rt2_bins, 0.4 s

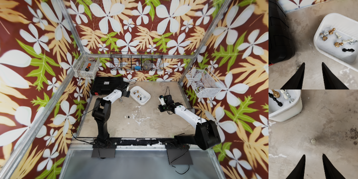R 303 -211 90, 43 12 -89, 28 -96 1, 45. L 462 141 102, 51 -17 -84, -32 -95 0, 45. Camera -116 66 895, 63 -1 -78, 0 -100 1

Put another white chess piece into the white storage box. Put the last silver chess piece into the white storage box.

0 127 128 127 128 129 129 129 111 152 123 132 135 136 129
